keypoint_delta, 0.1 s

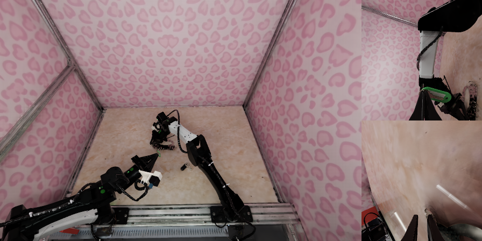R -197 864 523, -68 71 -20, 67 70 24, 12. L -120 621 308, 71 1 71, 21 95 -22, 1. Camera 885, -1 77 64, 100 1 0

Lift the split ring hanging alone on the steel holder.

R502496501500500503500499504 L500500500499496501501504499
